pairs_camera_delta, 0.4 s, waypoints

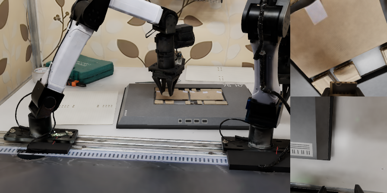R 398 9 1173, 2 94 35, 100 -4 6, 29. L 73 -17 1307, 6 92 39, 87 15 -48, 26. Camera 534, 0 -93 -37

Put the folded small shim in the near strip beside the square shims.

R: position x=+5 y=+2 z=-11 rotation rx=+0.6 ry=+1.7 rz=+1.0 grip=+1 | L: position x=+33 y=-6 z=-4 rotation rx=+0.8 ry=+12.6 rz=+5.8 grip=-3
